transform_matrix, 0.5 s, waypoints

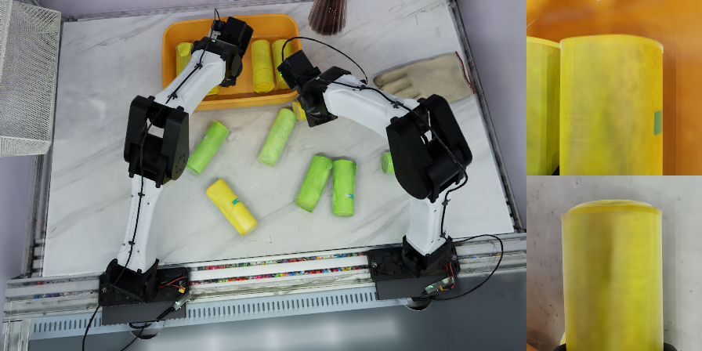R 401 -138 35, 40 -21 -90, -91 -21 -35, 51. L 524 133 25, 45 34 -82, -1 -92 -38, 40. Camera -45 31 909, 30 -2 -95, -9 -100 -1
right matrix: 0.119 -0.911 0.396 0.401 -0.955 -0.214 -0.206 -0.138 0.272 -0.353 -0.895 0.035; gripper: 0.051
left matrix: 0.891 -0.008 0.454 0.524 -0.180 -0.924 0.337 0.133 0.417 -0.382 -0.825 0.025; gripper: 0.040

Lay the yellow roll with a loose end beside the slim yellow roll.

right matrix: 0.126 -0.920 0.371 0.400 -0.950 -0.220 -0.221 -0.140 0.285 -0.325 -0.902 0.027; gripper: 0.000
left matrix: 0.894 -0.019 0.448 0.523 -0.180 -0.930 0.320 0.137 0.411 -0.367 -0.835 0.030; gripper: 0.056
